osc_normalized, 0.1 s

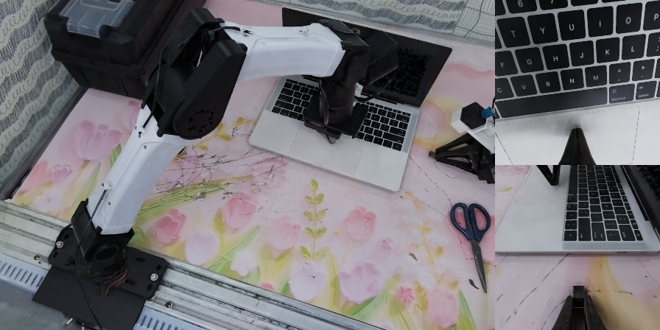R 397 -214 13, 4 82 -57, 100 -6 -1, 13. L 363 -3 24, 8 -7 -99, -18 -98 6, 0. Camera -135 -19 699, 49 20 -85, 33 -94 -3

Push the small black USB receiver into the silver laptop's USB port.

[0.029, 0.014, 0.011, -0.034, 0.009, -0.042, 1.00, 0.000, 0.000, 0.000, 0.000, 0.000, 0.000, 1.00]
